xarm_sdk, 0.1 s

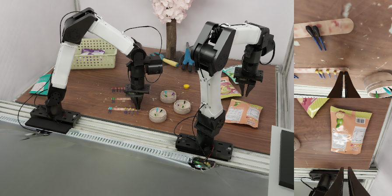R 204 -415 139, 4 1 -100, 1 -100 -1, 11. L 153 2 22, -9 -3 -100, 21 -98 1, 5. Camera -916 -390 828, 79 26 -56, 31 -95 0
right.set_servo_cartesian([203.9, -414.8, 139.4, -179.7, -2.2, 0.3])
right.set_gripper_position(104)
left.set_servo_cartesian([153.1, 1.7, 21.6, 179.3, 5.6, 12.3])
left.set_gripper_position(46)

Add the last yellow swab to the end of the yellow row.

right.set_servo_cartesian([203.8, -414.5, 139.5, -179.7, -2.3, 0.4])
right.set_gripper_position(103)
left.set_servo_cartesian([152.2, 3.5, 21.3, 179.4, 5.6, 12.1])
left.set_gripper_position(28)
